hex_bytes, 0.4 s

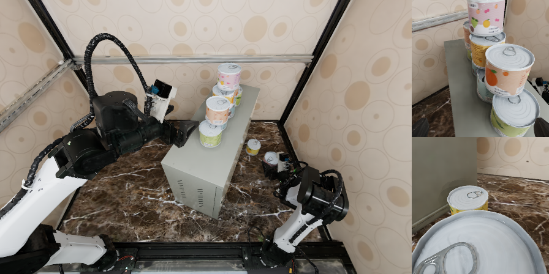R 330 725 448, -26 24 94, 96 2 26, 75. L -68 328 353, 63 28 72, 75 -1 -66, 97. Camera 799, 0 77 64, 100 0 0

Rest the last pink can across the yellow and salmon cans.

AA576E7887B080381867579174C7078447E37F000B
